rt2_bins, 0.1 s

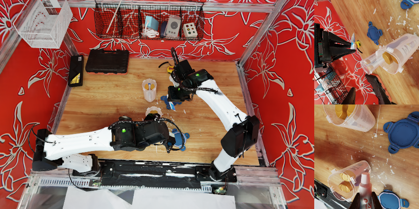R 312 -67 192, 13 41 -90, 23 -90 -37, 17. L 182 2 246, 75 -27 -61, -45 47 -76, 29. Camera -112 -10 908, 48 1 -88, 4 -100 1

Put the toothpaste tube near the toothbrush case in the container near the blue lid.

0 129 137 133 129 131 120 255 131 128 128 132 119 122 172
